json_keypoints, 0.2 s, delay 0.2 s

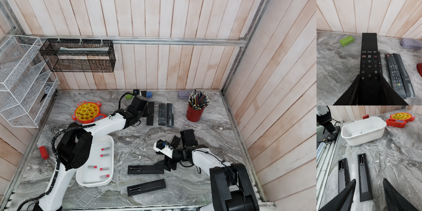R 250 -112 82, 6 84 -54, 98 -15 -11, 60. L 547 -16 95, 80 -12 -59, -1 -98 18, 41. Camera -86 -97 879, 64 -1 -77, 2 -100 3
{"right": {"points": [243.0, -212.5, 147.1, 211.2, -106.0, 86.9, 289.6, -117.6, 77.7]}, "left": {"points": [451.6, -1.9, 166.0, 547.0, -46.0, 100.6, 547.7, 13.5, 89.5]}}

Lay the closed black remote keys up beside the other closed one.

{"right": {"points": [235.8, -219.5, 139.3, 194.8, -123.5, 67.8, 274.3, -125.6, 63.8]}, "left": {"points": [458.4, -2.1, 138.0, 546.0, -29.8, 57.2, 546.6, 18.5, 55.7]}}
